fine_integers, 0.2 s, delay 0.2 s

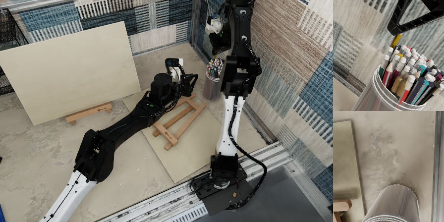R 415 -496 208, 28 10 -95, -1 -99 -11, 5. L 356 -366 174, 35 -93 -6, -82 -34 46, 21. Camera -209 -4 863, 54 -24 -81, -40 -92 0
41519,-49579,20795,-30005,341,-4353,546,35570,-36612,17402,16375,-6219,10952,2095

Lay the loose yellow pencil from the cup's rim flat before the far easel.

41772,-49546,21997,-29938,413,-4931,456,35570,-36612,17395,16391,-6222,10942,2000
